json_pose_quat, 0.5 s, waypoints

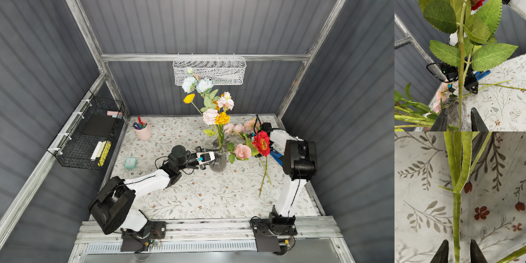R 388 -329 21, 7 2 -100, 37 -93 1, 24. L 258 -40 262, 26 -97 0, -83 -22 -51, 23. Camera -123 56 894, 63 -1 -78, -2 -100 0
{"right": {"position": [0.388, -0.329, 0.021], "rotation": [0.004, -0.981, -0.190, -0.039], "gripper": 0.024}, "left": {"position": [0.258, -0.040, 0.262], "rotation": [0.267, 0.427, -0.563, 0.655], "gripper": 0.023}}

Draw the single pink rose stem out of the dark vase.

{"right": {"position": [0.375, -0.325, 0.129], "rotation": [0.037, -0.967, -0.228, -0.107], "gripper": 0.033}, "left": {"position": [0.278, -0.087, 0.256], "rotation": [0.268, 0.426, -0.574, 0.646], "gripper": 0.024}}
